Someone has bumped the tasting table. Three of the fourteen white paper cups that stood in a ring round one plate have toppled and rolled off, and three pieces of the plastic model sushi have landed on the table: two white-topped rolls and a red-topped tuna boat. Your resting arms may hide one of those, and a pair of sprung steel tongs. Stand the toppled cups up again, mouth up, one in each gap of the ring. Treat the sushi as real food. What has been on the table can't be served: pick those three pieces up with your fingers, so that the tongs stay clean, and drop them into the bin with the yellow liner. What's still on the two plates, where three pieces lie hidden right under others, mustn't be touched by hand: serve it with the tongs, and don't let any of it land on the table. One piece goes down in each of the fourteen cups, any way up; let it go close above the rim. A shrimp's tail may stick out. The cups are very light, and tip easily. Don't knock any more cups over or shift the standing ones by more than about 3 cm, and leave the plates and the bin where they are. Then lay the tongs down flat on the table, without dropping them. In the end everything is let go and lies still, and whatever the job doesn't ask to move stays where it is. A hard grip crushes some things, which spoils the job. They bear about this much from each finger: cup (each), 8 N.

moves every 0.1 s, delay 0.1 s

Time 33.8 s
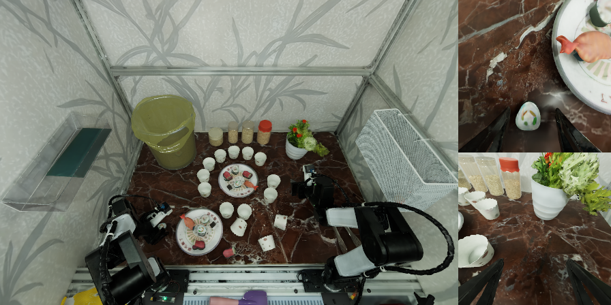C550 R583701379493547588599491513094 L432716328535588533571498430064

L496501503501500502495
L496501503501500502495
L497501502501500501494
L497501501500500501494
L498501500500500501494
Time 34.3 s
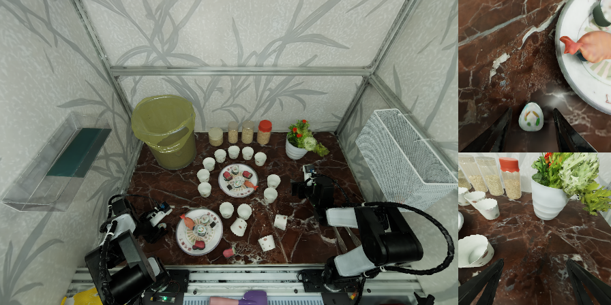C550 R583701379493547588599491513094 L431716328534588534571499430056

L499500500500500501494
L499500500500500501494
L499500499500500500494
L499500499500500500494
L499500499500500500494
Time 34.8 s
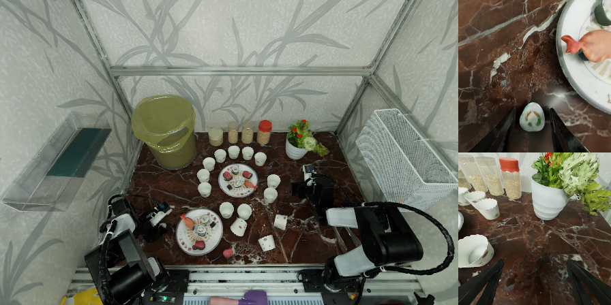C550 R583701379493547588599491513094 L431716328534588534571500430046

L500500499500500500494
L501500500500500500494
L501500500500500500494
L501500499500500500494
L501500500500499500494
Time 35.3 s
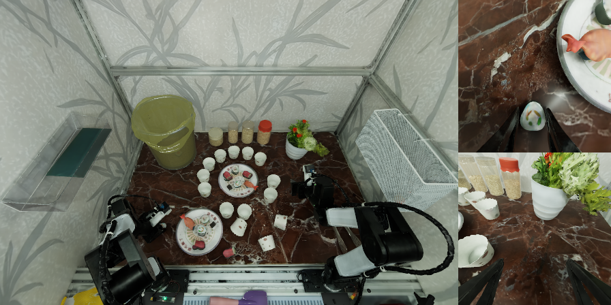C550 R583701379493547588599491513094 L431716328534588534571500430036

L501500500500500500494
L500500500500500500494
L500500500499500500495
L500500500499500500495
L500500500499500500507
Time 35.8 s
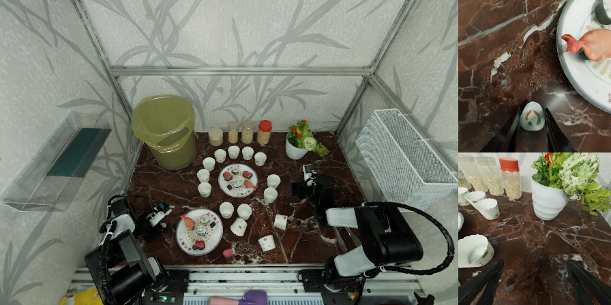C550 R583701379493547588599491513094 L431716328534588534571500430033

hold
L502492496498499499500
L505484492496499497500
L505468493495498497500
L503454498496498497500
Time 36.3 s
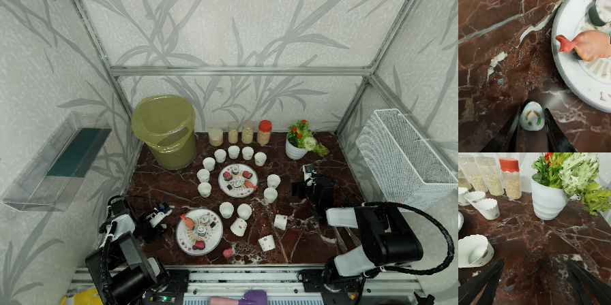C550 R583701379493547588599491513094 L432713327535588532571497430033

L500448508500495498500
L501450514501492497500
L503449522502489496500
L503445530503487495500
L501439538505485495500
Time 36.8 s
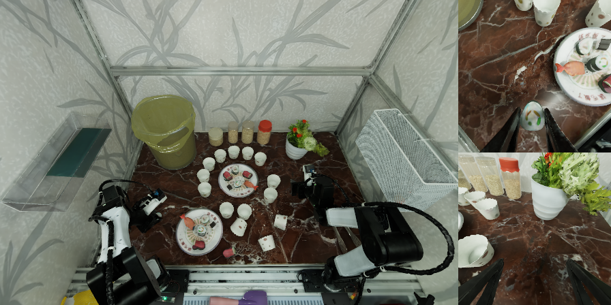C550 R583701379493547588599491513094 L430693335531587538577501436033

L500437542505484494500
L500438544505483494500
L499440546506482494500
L498442549507481495500
L495443551507480495500
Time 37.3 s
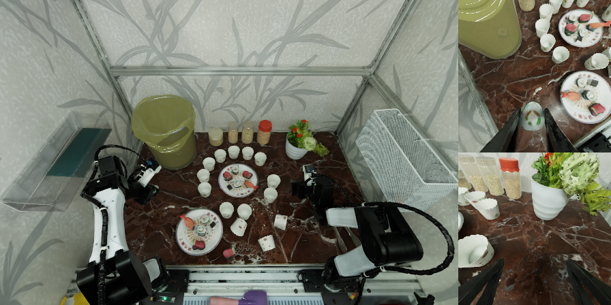C550 R583701379493547588599491513094 L430669352527581552586503450034

L493445556508479495500
L492445559510479496500
L492448564512478496500
L491448568514477497500
L489451574515475497500
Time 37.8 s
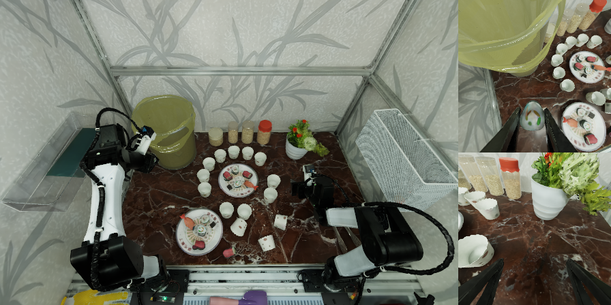C550 R583701379493547588599491513094 L430650374518575563595502470034

L488454578517474497500
L488460579518474497500
L488464578519474497500
L490470570518477497500
L491474562517480498500
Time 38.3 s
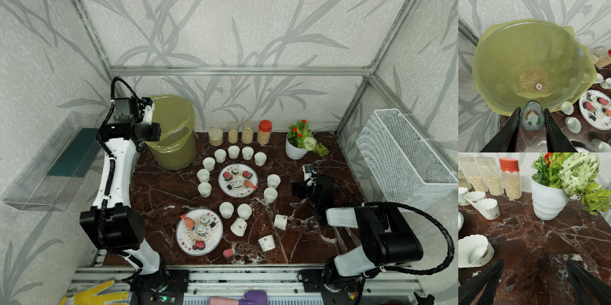C550 R583701379493547588599491513094 L429641401502566575600501496034

L494480547514486499500
L497483538512491500500
L497484526510494500500
L497482518510496501500
L497482514509497501500
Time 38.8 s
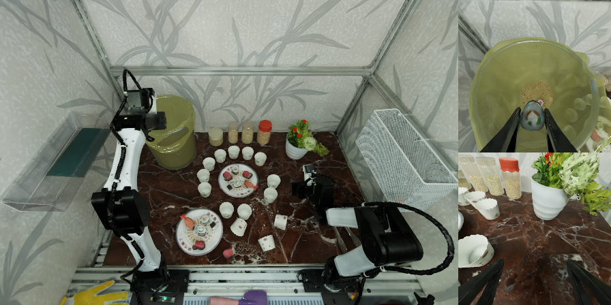C550 R583701379493547588599491513094 L428641411495563578600500506034

L497482512509498501500
L498483512508498501500
L498483511508498501500
L498485510507498501500
L499490508505499501500
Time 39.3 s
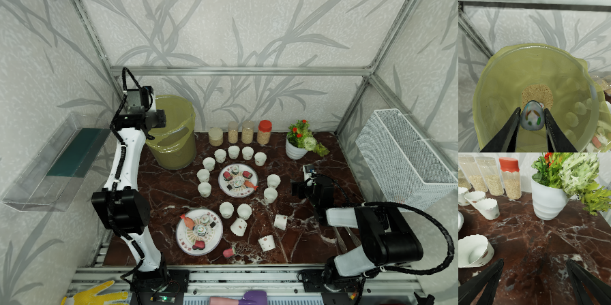C550 R583701379493547588599491513094 L428638413494558581600500508034

L499496505
L500500503
L500502501
hold
hold
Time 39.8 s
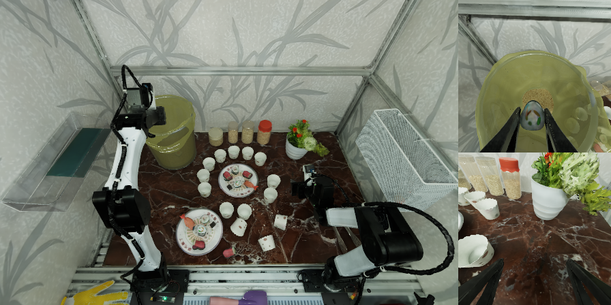C550 R583701379493547588599491513094 L427637415493556582600500509034

hold
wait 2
L501500499499500500532
L500501499499500500532
L501501498499500500518
L500505498
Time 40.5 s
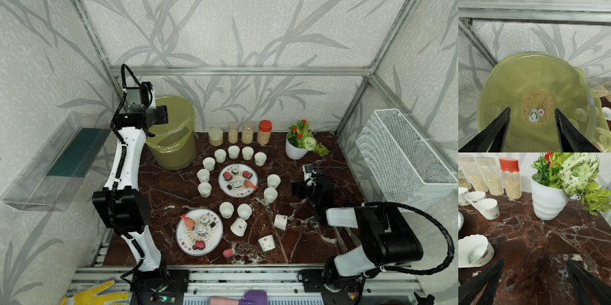C550 R583701379493547588599491513094 L427635415493555583600500508064

L500505498
L500505498
L500505498
L500504499
L504504492498502501500
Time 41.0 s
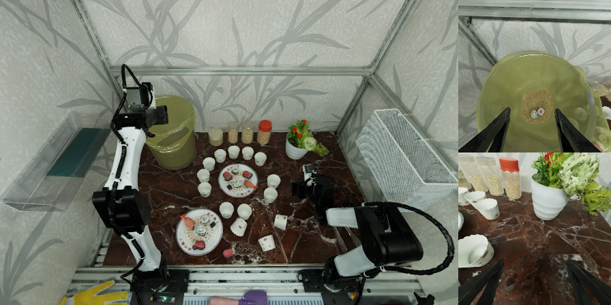C550 R583701379493547588599491513094 L428636415493556583600500508064

L509504486496505502500
L517505472494508504500
L524499460493512506500
L532494444492516508500
L537491436492518509500
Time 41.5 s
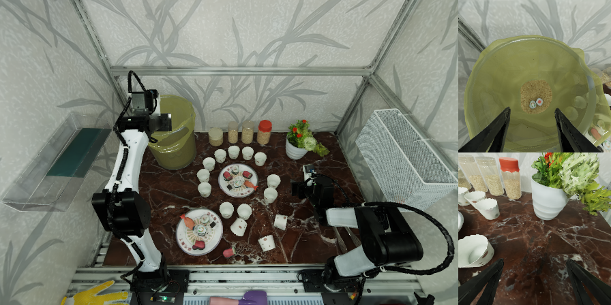C550 R583701379493547588599491513094 L433642406497565576600505500064

L540494430491520509500
L540500429489521509500
L539506430488521509495
L538511430487521510495
L538516431487521510494
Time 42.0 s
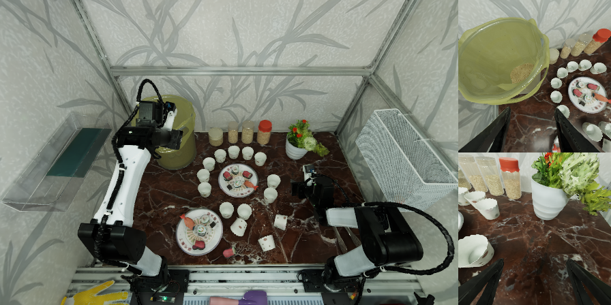C550 R583701379493547588599491513094 L451641381508574567596513474060

L536517431487520510500
L533520433488519510500
L531523435488519510500
L529527437488519511500
L528529439488518510500
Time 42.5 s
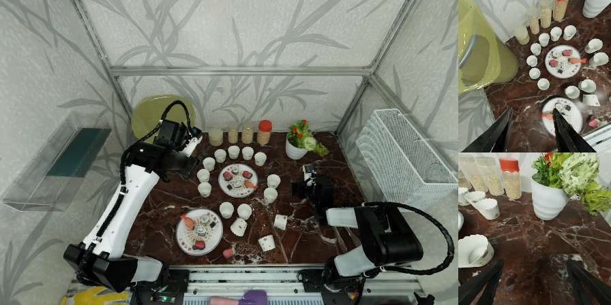C550 R583701379493547588599491513094 L468649356516584551583517446057

L528533441489518510500
L527535443489518509500
L526538446489517509500
L526539450490516508500
L525543452490516507500
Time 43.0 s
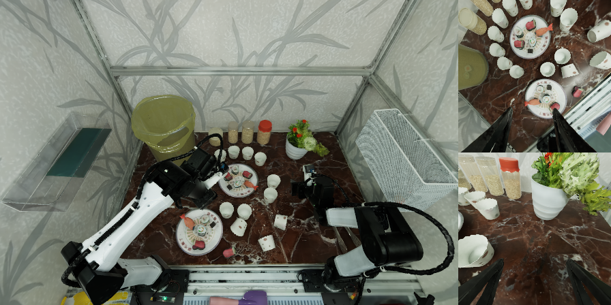C550 R583701379493547588599491513094 L483664334517593532560516422057

L525545454490516506500
L526547458491516505500
L529549461490516504500
L529553463490516505500
L528554464489516505500
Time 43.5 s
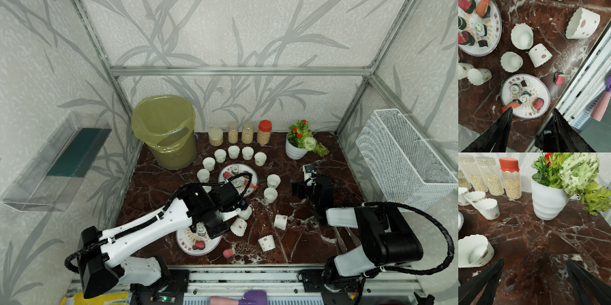C550 R583701379493547588599491513094 L493685316511598515536510407057

L523548467490514504500
L519541471491512503500
L512531477493509503500
L506524482494506503500
L501514488495503502500
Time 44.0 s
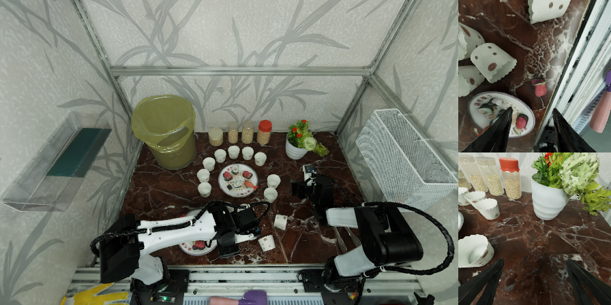C550 R583701379493547588599491513094 L500701305505600504520503402057

L498507493496502502500
L497503495497501501500
L496503495497501501500
L496502495497501501500
L495502495497501501500
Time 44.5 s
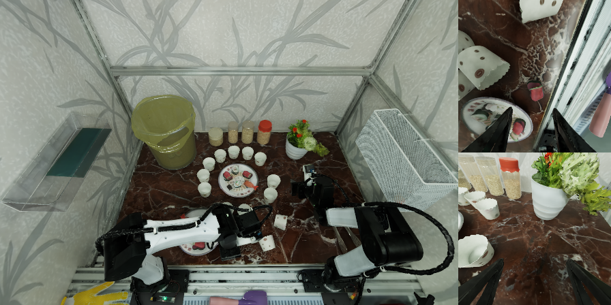C550 R583701379493547588599491513094 L501702304505600503520501402057

L495502496
L496502497
L497501498
hold
hold
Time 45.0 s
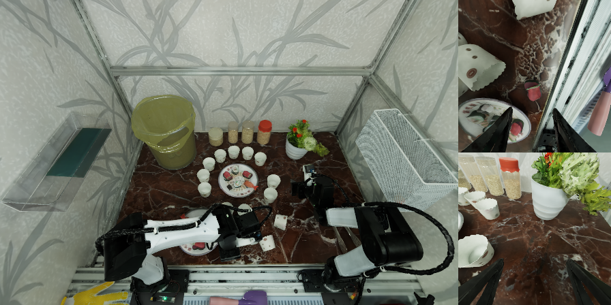C550 R583701379493547588599491513094 L500703303505600500519499402057

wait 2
L502502501501497500500
L505505503501494499500
L507510504501491498500
L508516504501489498500
L508522504501492499500
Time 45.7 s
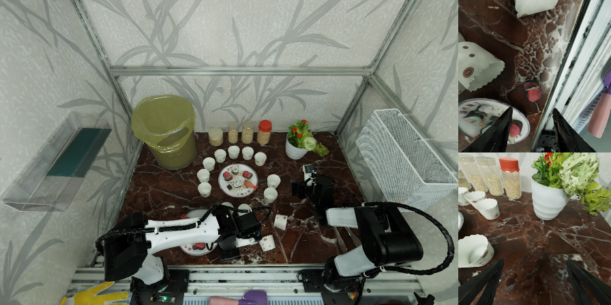C550 R583701379493547588599491513094 L500705303505600500523499403057

L508525504502494499500
L507525504502496498500
L507524504502497498500
L504521503501498499500
L502518502501498501500
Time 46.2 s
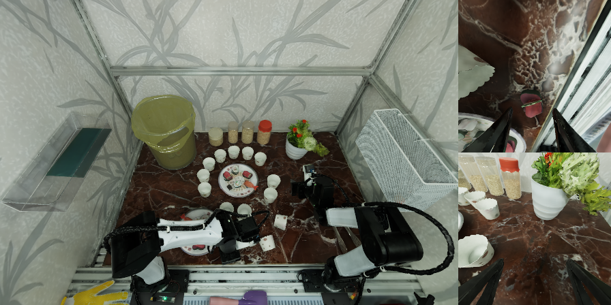C550 R583701379493547588599491513094 L500714303504600500525499403057

L502512502
L502507502
L503504502
L502503502
L501503502501498500495
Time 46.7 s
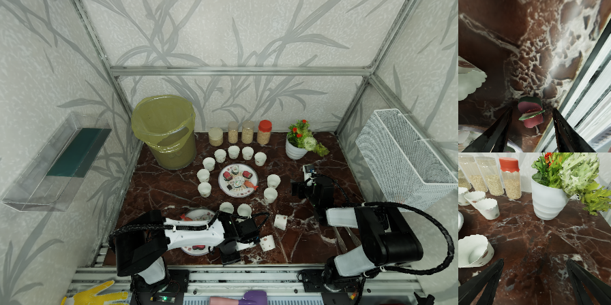C550 R583701379493547588599491513094 L500716303504600500525499403057

L501503502501498500495
L501503501501498500494
L500502501501499501494
L500501501501499501494
L500500501500500500494
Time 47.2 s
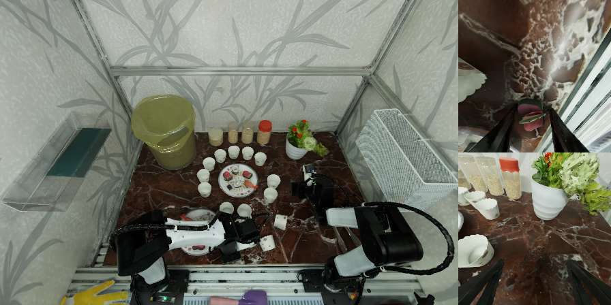C550 R583701379493547588599491513094 L501717303504600501527499404047

L500500501500500500494
L501499501500500500494
L500499500500500500494
L500499500500500500494
L501499501500500500494
